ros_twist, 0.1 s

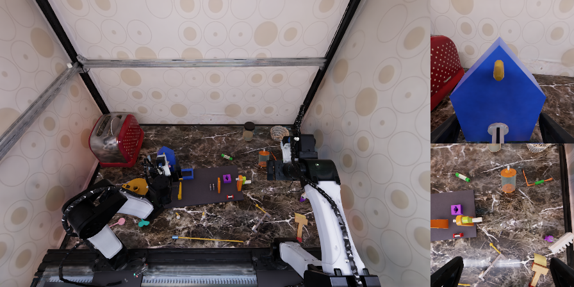R 250 -309 268, 52 0 -85, 0 -100 0, 95. L 363 156 158, 99 10 -8, 10 -99 2, 86. Camera -127 -56 885, 64 -1 -77, -1 -100 0

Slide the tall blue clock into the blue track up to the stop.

right_twist: {linear: {x: 0.000, y: 0.000, z: 0.000}, angular: {x: 0.00, y: 0.00, z: 0.00}}
right_gripper: {position: 0.095}
left_twist: {linear: {x: -0.029, y: 0.003, z: 0.005}, angular: {x: -0.02, y: -0.02, z: 0.03}}
left_gripper: {position: 0.087}
